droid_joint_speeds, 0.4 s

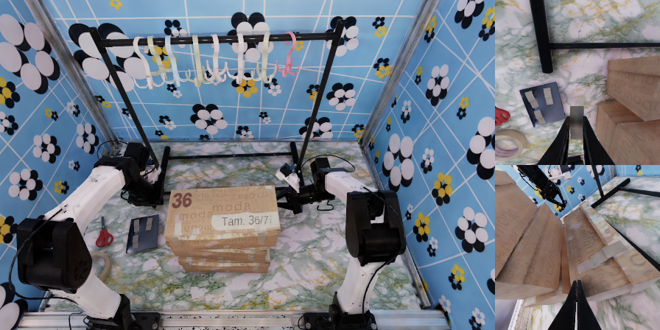R joints 4 107 69 -47 -66 -51, 333 -131 138, -1 91 -40, 84 -21 -50, 0. L joints -6 94 76 -60 8 -7, 336 250 139, 18 -15 -97, -1 -99 15, 17. Camera -118 -51 879, 64 1 -77, 0 -100 -1

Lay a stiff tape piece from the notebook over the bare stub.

[0.00, 0.00, 0.00, 0.00, 0.00, 0.00, 1.00, -0.33, 0.37, 0.69, -0.24, -0.09, -0.32, 0.87]
